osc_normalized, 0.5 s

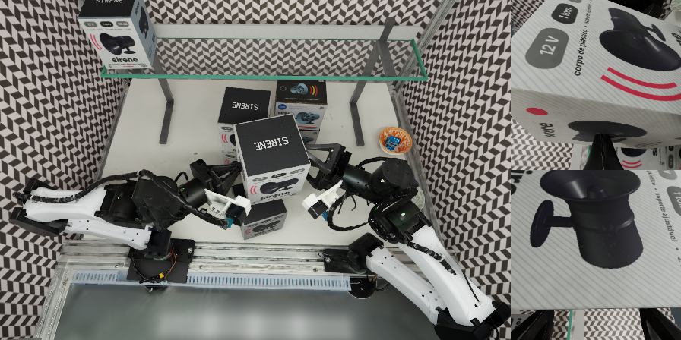R 152 -85 363, 37 93 6, -11 -2 99, 75. L 113 59 370, 67 -73 -11, -26 -9 -96, 0. Camera -172 3 919, 46 3 -89, 6 -100 0

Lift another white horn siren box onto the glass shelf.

[0.222, -0.195, 0.474, 0.017, -0.082, -0.123, -0.62, 0.244, -0.251, 0.419, -0.014, -0.100, 0.001, 1.00]
